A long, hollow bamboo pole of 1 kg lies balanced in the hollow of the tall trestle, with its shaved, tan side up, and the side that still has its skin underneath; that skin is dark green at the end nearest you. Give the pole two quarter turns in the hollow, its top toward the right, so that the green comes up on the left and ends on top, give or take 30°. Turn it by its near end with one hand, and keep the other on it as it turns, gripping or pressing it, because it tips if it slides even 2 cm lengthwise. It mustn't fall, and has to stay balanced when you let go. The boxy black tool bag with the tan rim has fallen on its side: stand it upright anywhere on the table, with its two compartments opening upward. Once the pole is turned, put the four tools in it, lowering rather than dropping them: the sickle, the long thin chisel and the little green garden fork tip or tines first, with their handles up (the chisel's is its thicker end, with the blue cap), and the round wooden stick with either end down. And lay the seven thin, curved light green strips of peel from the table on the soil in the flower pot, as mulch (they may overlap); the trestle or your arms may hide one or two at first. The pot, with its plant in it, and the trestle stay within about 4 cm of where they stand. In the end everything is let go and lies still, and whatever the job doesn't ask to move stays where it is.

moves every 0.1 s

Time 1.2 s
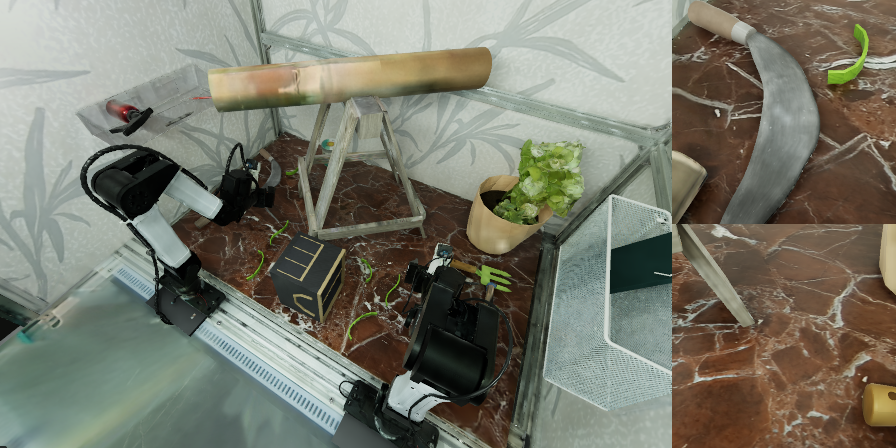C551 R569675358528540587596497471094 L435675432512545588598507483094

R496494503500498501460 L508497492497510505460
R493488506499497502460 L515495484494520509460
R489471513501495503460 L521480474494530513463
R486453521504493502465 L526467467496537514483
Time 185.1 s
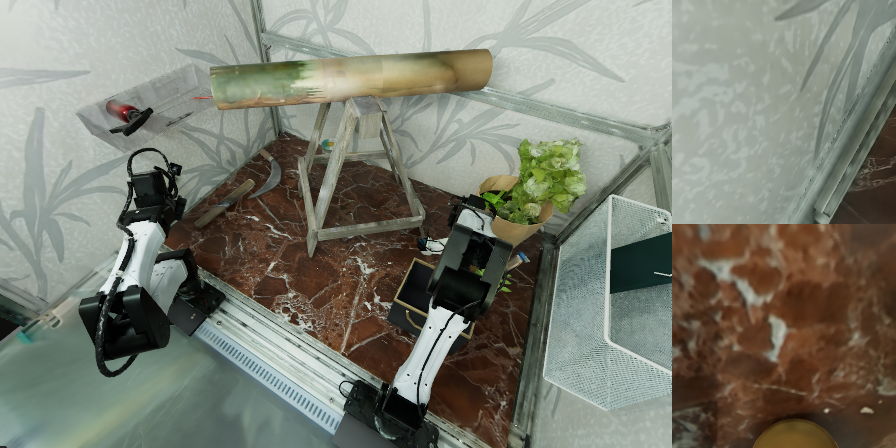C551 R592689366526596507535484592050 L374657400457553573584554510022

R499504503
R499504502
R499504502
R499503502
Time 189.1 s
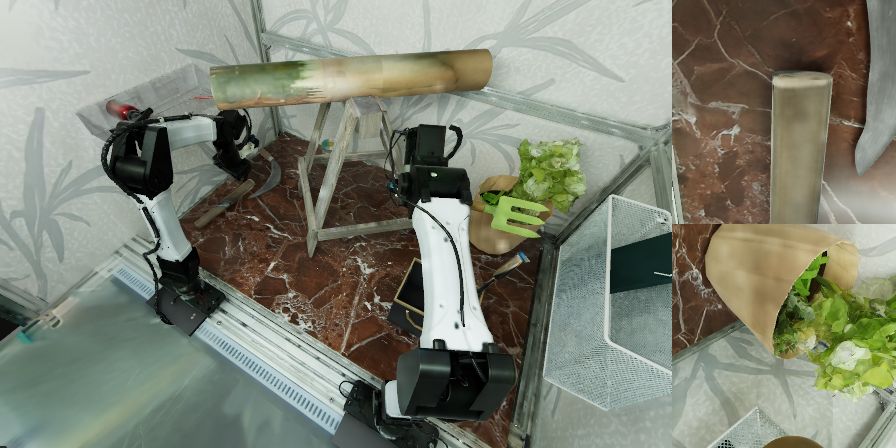C551 R564610357565560546526425561025 L415670439490595529582525449058

R508457471541536506490
R509462471541535507490
R511467471542535508490
R511471471542534508490
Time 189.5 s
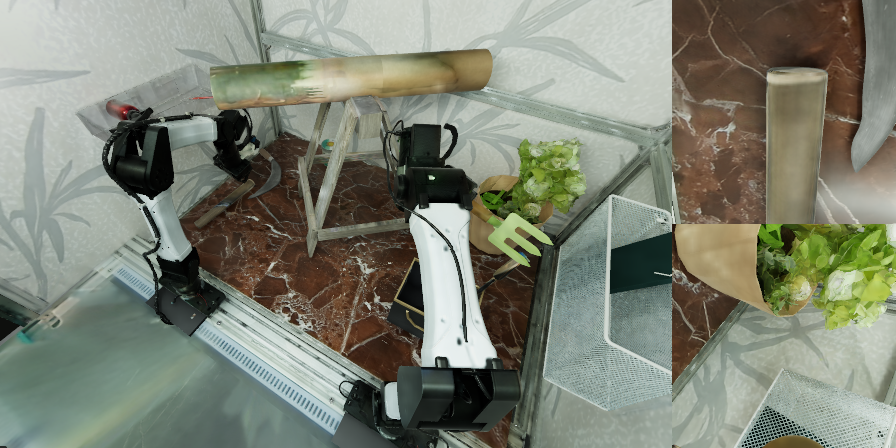C551 R565604351574553542546415526025 L415670438489595528582524448058

R512475471543534509490
R513479470544535509490
R514483470545535508490
R515487469546536508490
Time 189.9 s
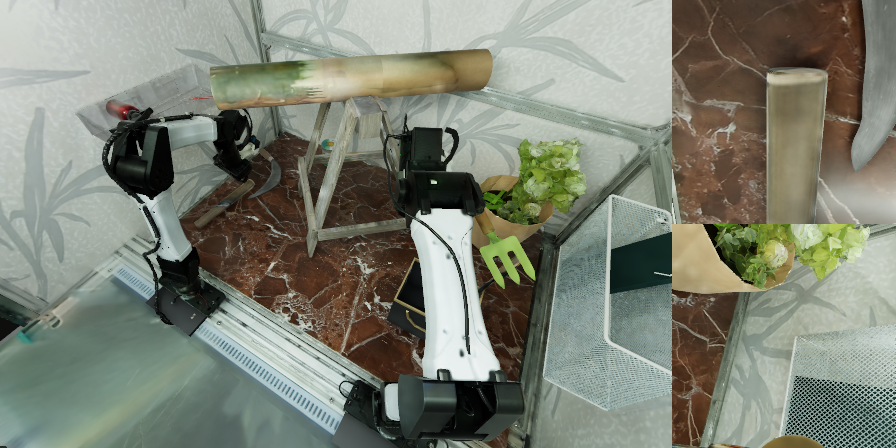C551 R568602346579549537557419487025 L415670438489595528582524448058

R515490469546536507490
R516491469547536506490
R517493469547536505490
R517494469547535503490
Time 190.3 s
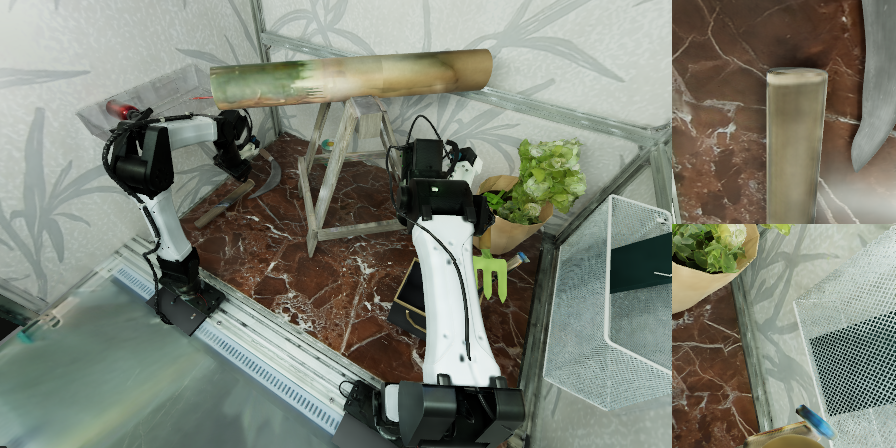C551 R572605339585546526552440439025 L415670438489595528582524448058

R515494471545532501490
R514495472542530500490
R513495474539527498490
R513496476536526497490
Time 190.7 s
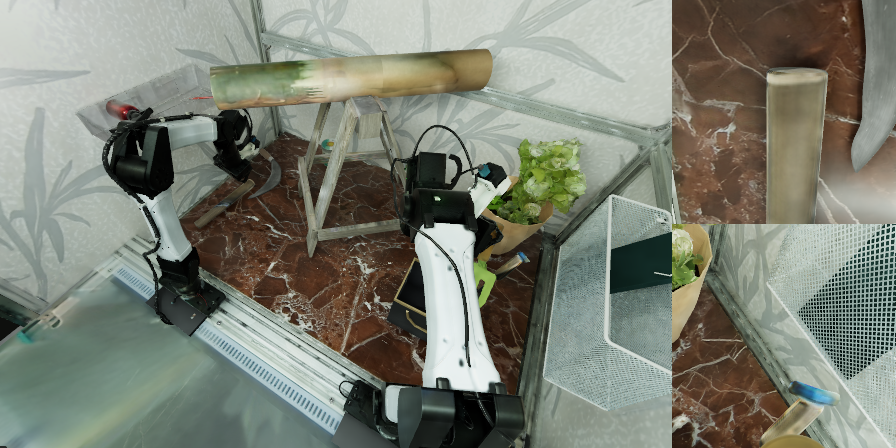C551 R575608334587545519537464414025 L415670438489595528582524448058

R511498478533523496490
R510498480531521496490
R509499482527518495490
R509498484524516494490
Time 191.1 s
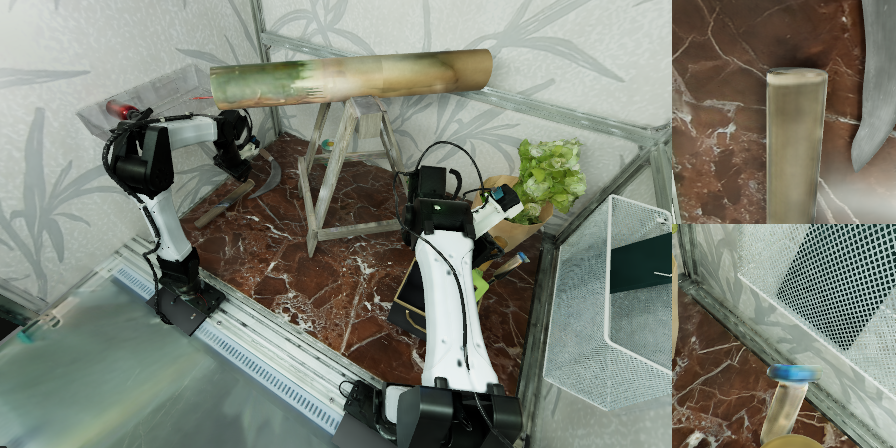C551 R577614329589544511520485403025 L415670439490595528582524448058

R507498486518512493490
R506499488512508493490
R505493490510506493490
R505487492509505493490
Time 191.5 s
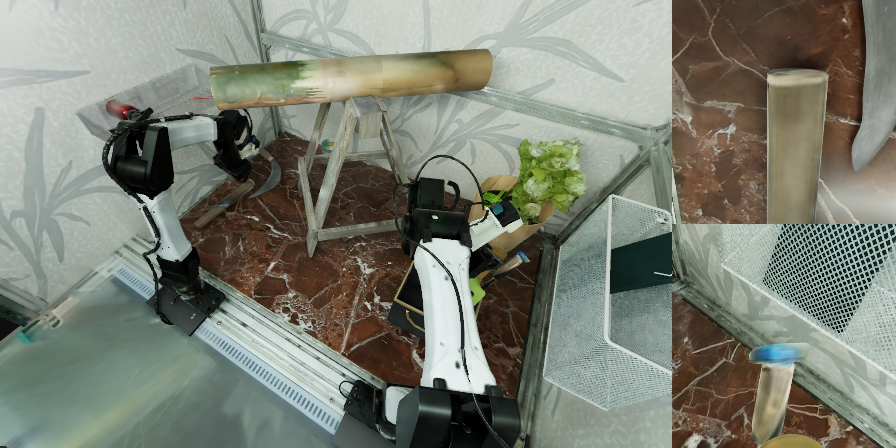C551 R577619327589544509515489402025 L415670439490595528582525448058

R504483494509505493490
R504483494509505493490
R504483494508504493490
R504483494508504493490
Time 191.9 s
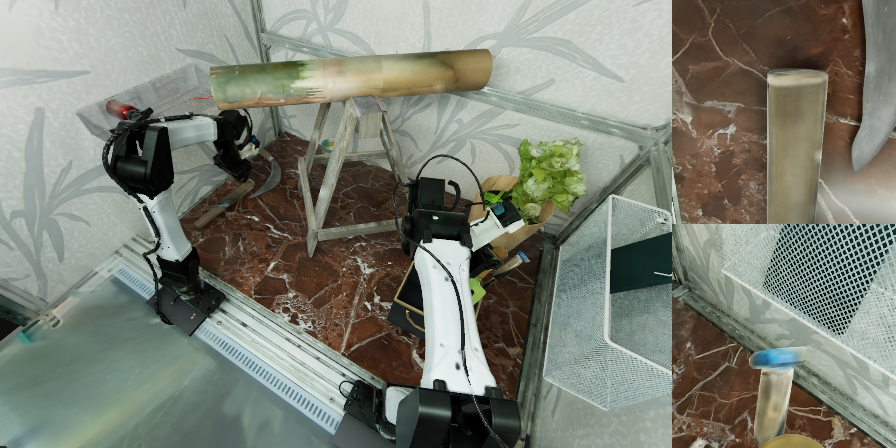C551 R578617327590542509514492401025 L415670439490595528582525448058

R503485494506504494490
R503490495504503495490
R502495498502502497490
R501498499
